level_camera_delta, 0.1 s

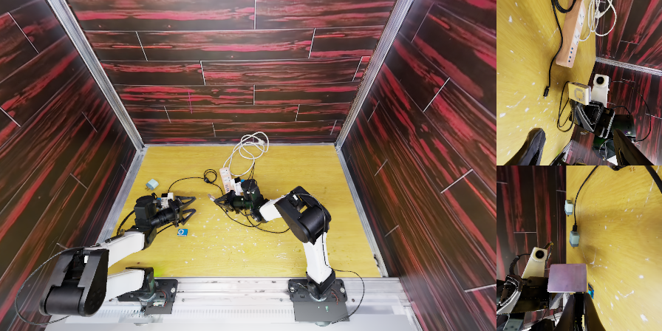R -137 800 449, -92 32 22, 34 94 3, 10. L -235 769 415, 74 32 59, 16 -94 31, 67. Camera 891, -1 78 63, 100 1 0

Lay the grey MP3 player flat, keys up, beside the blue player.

R495476504484506520490 L510488515503495487501
